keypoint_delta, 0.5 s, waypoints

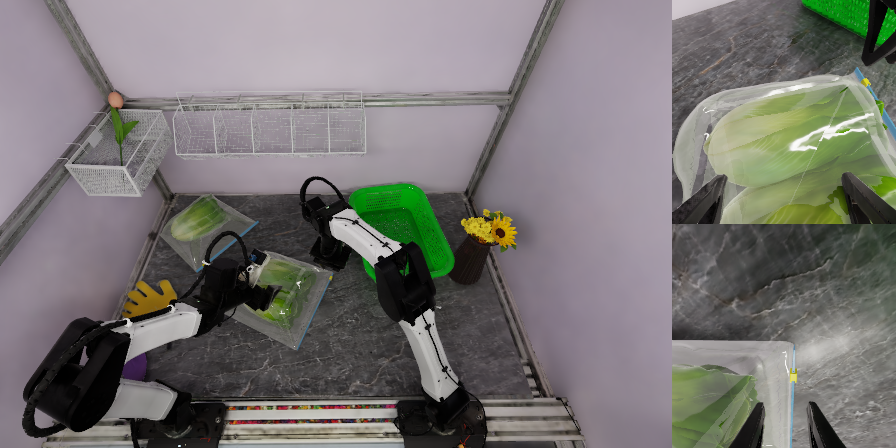R -26 813 502, -7 100 2, 92 7 -38, 32. L -202 804 452, 46 61 65, 82 -1 -57, 81. Camera 894, -1 77 63, 100 1 0

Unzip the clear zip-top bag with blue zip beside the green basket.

R500502498507501496499498499 L497507498492509495499509490
